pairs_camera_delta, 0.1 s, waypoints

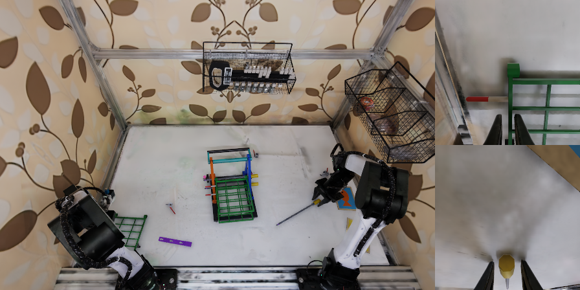R 419 235 946, -29 72 63, 46 68 -58, 28. L -421 311 871, 1 58 81, 100 4 -4, 13. Camera 898, 0 -63 -77

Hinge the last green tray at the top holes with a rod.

R: position x=+0 y=-2 z=+1 rotation rx=+0.3 ry=-0.3 rz=-0.5 grip=+1 | L: position x=+3 y=+2 z=+2 rotation rx=+0.0 ry=+0.3 rz=-0.2 grip=-1
